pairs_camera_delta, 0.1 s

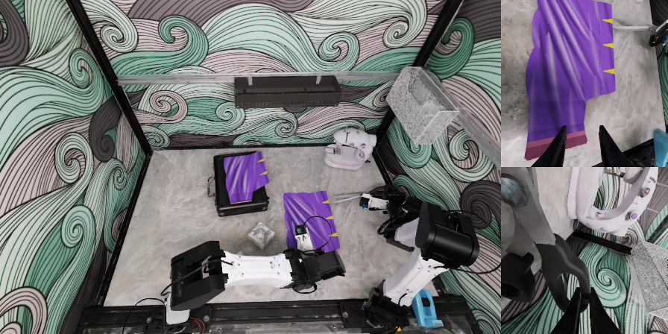R 540 83 943, 18 -62 76, -22 -78 -58, 10. L 206 294 785, 37 7 93, 90 -29 -33, 37. Camera 884, -1 -64 -77

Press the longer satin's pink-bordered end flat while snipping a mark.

R: position x=-2 y=-2 z=-5 rotation rx=+2.4 ry=+1.3 rz=-1.0 grip=-10 | L: position x=-5 y=+4 z=+7 rotation rx=+0.7 ry=-1.7 rz=+0.8 grip=-1
